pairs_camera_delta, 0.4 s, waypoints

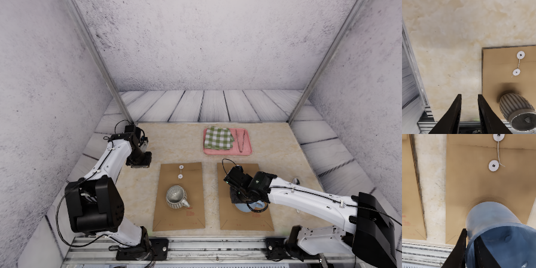R 166 279 695, -6 46 89, 100 -2 8, 9. L -277 155 761, 1 53 85, 100 0 -1, 25. Camera 802, -1 -66 -75

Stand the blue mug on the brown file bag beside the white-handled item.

R: position x=-2 y=-12 z=-1 rotation rx=+2.9 ry=+0.6 rz=+0.5 grip=-9 | L: position x=+0 y=+0 z=+0 rotation rx=+0.0 ry=+0.0 rz=+0.1 grip=-1
